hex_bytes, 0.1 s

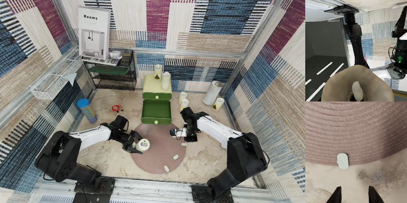R 230 752 362, 4 100 8, 5 -8 100, 38. L -42 653 263, 92 7 -39, 40 -13 91, 52. Camera 817, 1 75 66, 100 -1 0

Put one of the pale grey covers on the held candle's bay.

7FD8057FB7F68017FC962800800800800800800E1F
